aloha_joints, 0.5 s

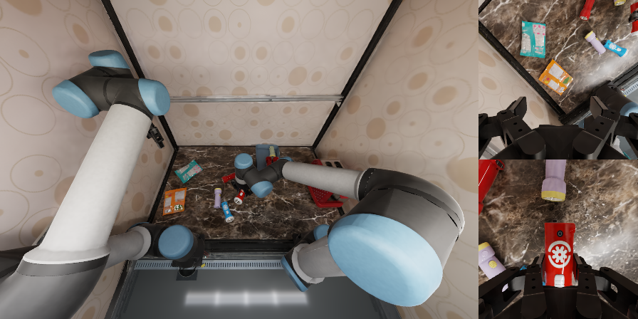R joints -146 -90 129 -129 -90 62, 264 32 120, 0 -1 -100, -47 -88 1, 34. L joints -188 -113 93 -70 -90 33, 319 396 468, 0 0 -100, -65 -76 0, 85. Camera -127 56 884, 64 -1 -77, -1 -100 0
[-3.275, -1.966, 1.616, -1.218, -1.569, 0.573, 1.00, -2.554, -1.566, 2.247, -2.246, -1.575, 1.073, 0.39]

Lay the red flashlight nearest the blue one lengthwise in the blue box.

[-3.275, -1.966, 1.616, -1.218, -1.569, 0.573, 1.00, -2.555, -1.575, 2.242, -2.239, -1.574, 1.072, 0.00]
